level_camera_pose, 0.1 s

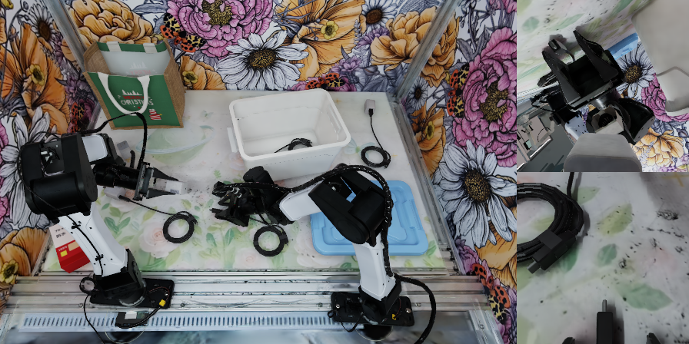R -94 831 414, -83 54 12, 15 1 99, 39. L -219 728 433, 94 34 0, 19 -51 84, 34. Camera 844, 2 83 55, 100 -2 0
R476708354417554512515501599039 L445682358594534500519449584034

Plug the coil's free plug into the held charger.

R476708353417555512515501599040 L445682358594534500519449584000
